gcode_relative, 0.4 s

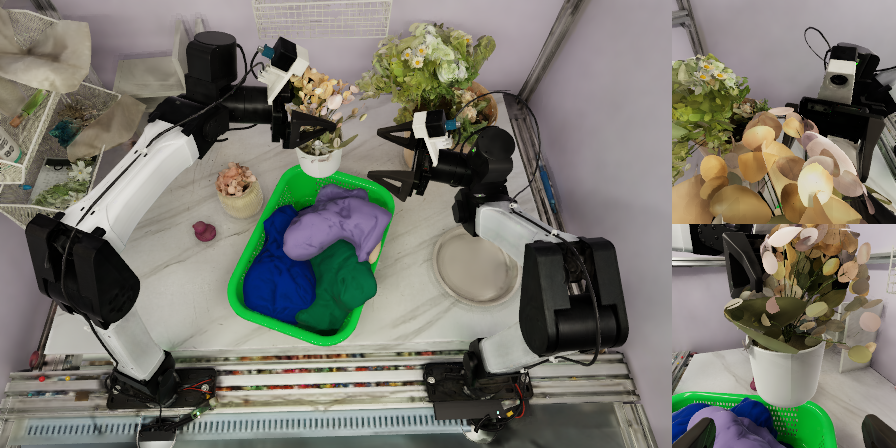R 347 -117 281, 24 97 3, 97 -24 -1, 91. L 385 -21 356, 9 -98 -18, -100 -9 1, 76. Camera -99 -29 859, 47 -1 -88, -2 -100 0

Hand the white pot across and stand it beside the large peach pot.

T1 G91 G1 X7.1 Y28.7 Z-1.5 A0.0 B0.0 C0.0 S90.8
T2 G91 G1 X-2.0 Y0.0 Z2.1 A-0.2 B-0.2 C-0.3 S70.9
